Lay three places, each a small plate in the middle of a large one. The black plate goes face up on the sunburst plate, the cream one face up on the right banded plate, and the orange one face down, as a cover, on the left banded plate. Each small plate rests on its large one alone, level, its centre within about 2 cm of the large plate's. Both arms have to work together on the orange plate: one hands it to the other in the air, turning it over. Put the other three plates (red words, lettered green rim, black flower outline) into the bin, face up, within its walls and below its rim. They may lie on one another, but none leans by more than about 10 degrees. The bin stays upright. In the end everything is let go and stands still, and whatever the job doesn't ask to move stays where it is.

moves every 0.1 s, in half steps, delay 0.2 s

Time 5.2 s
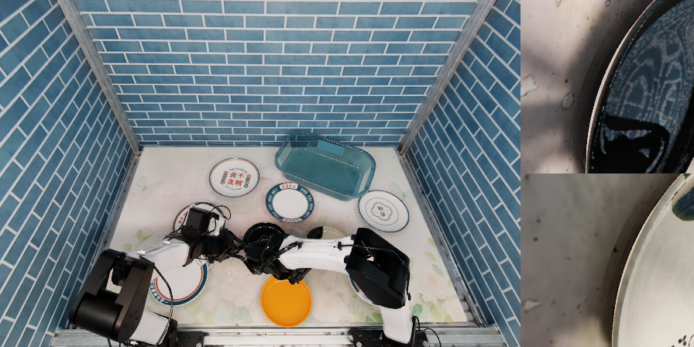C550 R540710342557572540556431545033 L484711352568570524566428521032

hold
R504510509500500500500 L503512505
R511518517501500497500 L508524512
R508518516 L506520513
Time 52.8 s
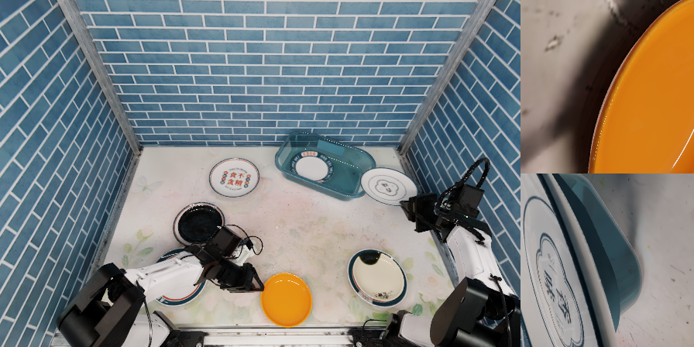C550 R611682374476568569520573435005 L500711321565575488573433485031

R473470571513492498497
R471466579515490497497
R461466593517488496497
R465466578517488496497
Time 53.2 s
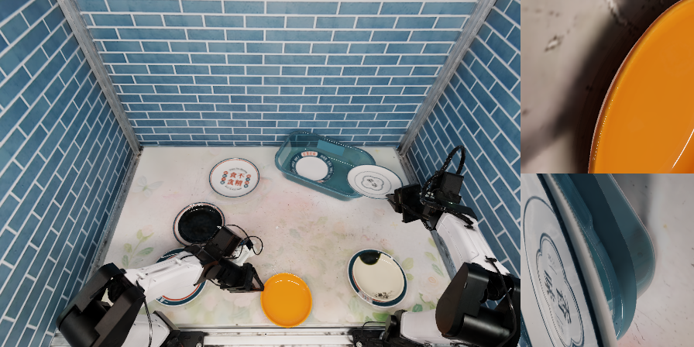C550 R602683383471570565524571434005 L500711321565575488573433485031

R468468574515488497497
R465466578515486497497
R457468591513480498497
R461474571512482499497
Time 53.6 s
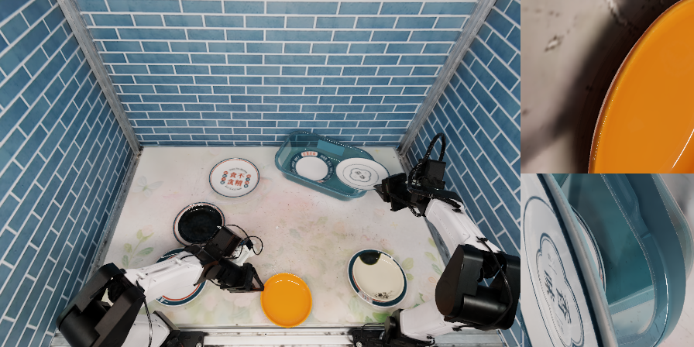C550 R597682392468570564529571436004 L500711321565575488573433485031

R459478565512480499497
R455480566509476499497
R445478580509470499497
R451480564510472501497
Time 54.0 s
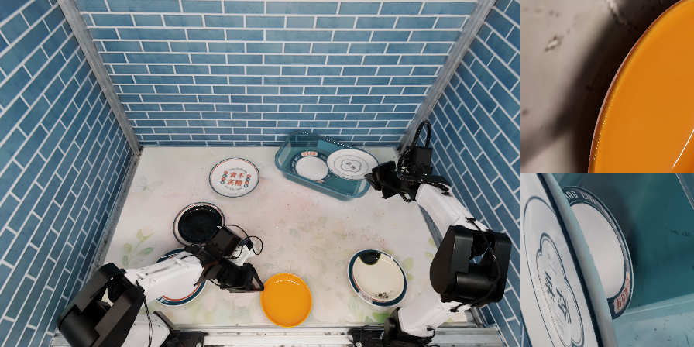C550 R591682402463570561534571439004 L500711321565575488573433485031

R448482556508472502497
R446484555507470503497
R441482570507468503497
R446484555507470503497
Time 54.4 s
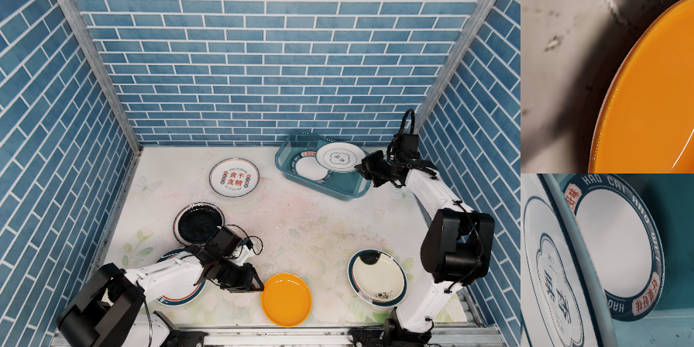C550 R584682412458571556542570442004 L500711321565575488573433485031

R451488542505472504497
R459490532503474505497
R461486535505476504497
R462488530505478504497
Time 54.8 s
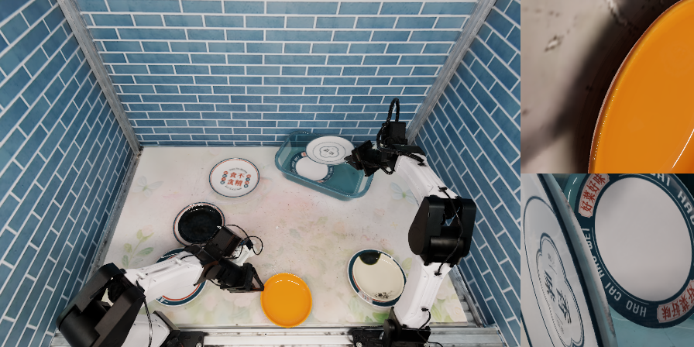C550 R578681420453572551548570447004 L500711321565575488573433485031

R465490523503480505497
R469490518504482507497
R473490518504484507497
R475490517504484507497
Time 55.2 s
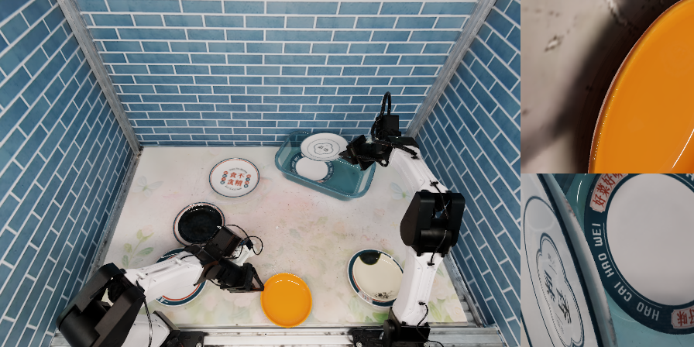C550 R574681425450572548552569450004 L500711321565575488573433485031

R474488519506484506497
R474488519506484506497
R476490514506486506497
R479490509506488508497
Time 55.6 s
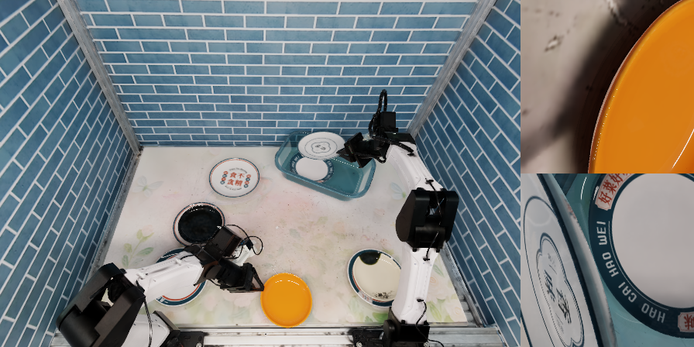C550 R573681427449573546554568451004 L500711321565575488573433485031

R483490504506490508497
R484488506507490507497
R486488507507490507497
R486488507507490507497
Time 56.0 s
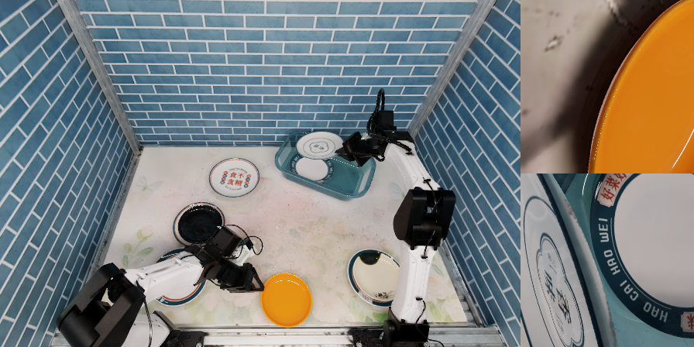C550 R572682427448573545554568451004 L500711321565575488573433485031

R488488508506492506497
R492492506505494504497
R496494505
R499496503
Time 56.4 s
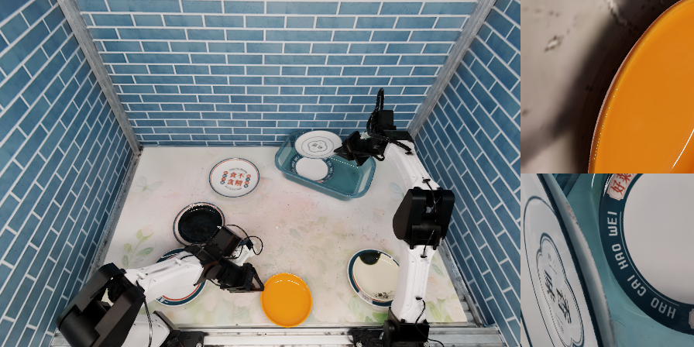C550 R570681428445571544554570454004 L500711321565575488573433485031

hold
hold
hold
hold
